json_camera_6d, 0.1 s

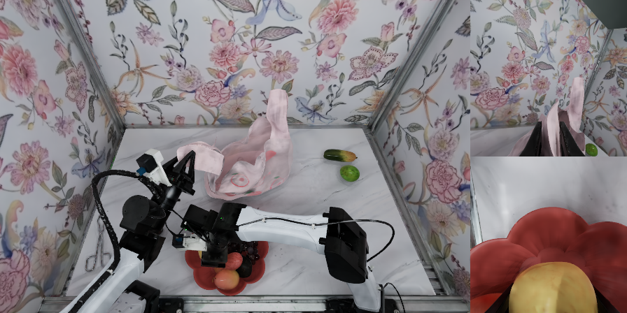R -71 281 787, -23 56 80, 0 -82 57, 69. L -118 -4 671, 42 -86 29, 79 19 -58, 18. Camera 868, 0 -64 -77
{"right": {"position": [-0.071, 0.281, 0.787], "rotation": [-0.974, -0.130, -0.187, 0.000, -0.820, 0.572], "gripper": 0.069}, "left": {"position": [-0.118, -0.004, 0.671], "rotation": [-0.444, -0.472, -0.762, 0.794, 0.187, -0.579], "gripper": 0.018}}

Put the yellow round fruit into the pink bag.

{"right": {"position": [-0.047, 0.232, 0.738], "rotation": [-0.969, -0.107, -0.224, -0.029, -0.847, 0.531], "gripper": 0.062}, "left": {"position": [-0.118, -0.004, 0.674], "rotation": [-0.440, -0.477, -0.761, 0.796, 0.185, -0.576], "gripper": 0.000}}
